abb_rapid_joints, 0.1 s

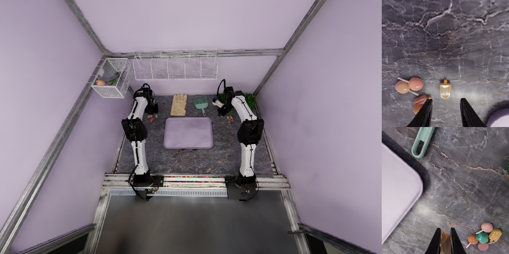R joints 8 137 126 -74 -11 -34, 479 -207 82, 6 22 -97, 65 -75 -13, 14. L joints 2 145 134 -71 0 -6, 518 328 49, 12 0 -99, 15 -99 1, 35. Camera 0 0 850, 44 3 -90, 1 -100 -3
T_ROB_R: MoveAbsJ [7.7,136.9,126.2,-74.4,-11.3,-33.6], vmax, fine, tool0;
T_ROB_R: g_MoveTo 14.2;
T_ROB_L: MoveAbsJ [2.3,144.9,134.2,-71.5,-0.2,-6.3], vmax, fine, tool0;
T_ROB_L: g_MoveTo 35.1;

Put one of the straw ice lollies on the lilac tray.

T_ROB_R: MoveAbsJ [13.0,132.8,119.7,-70.3,-9.6,-36.1], vmax, fine, tool0;
T_ROB_R: g_MoveTo 12.2;
T_ROB_L: g_MoveTo 33.9;
